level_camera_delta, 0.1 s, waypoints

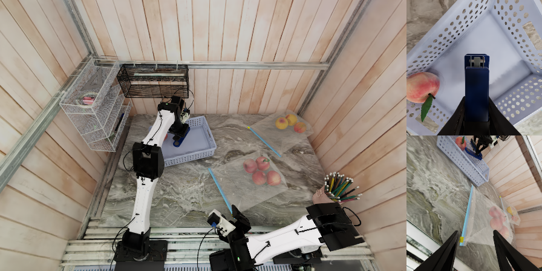R 106 744 222, -12 42 90, 63 -67 39, 59. L -114 769 636, 11 96 24, 91 -1 -41, 31. Camera 882, 1 77 63, 100 -1 0

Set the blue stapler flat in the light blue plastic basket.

R500500500500500500501 L497542510501499502490
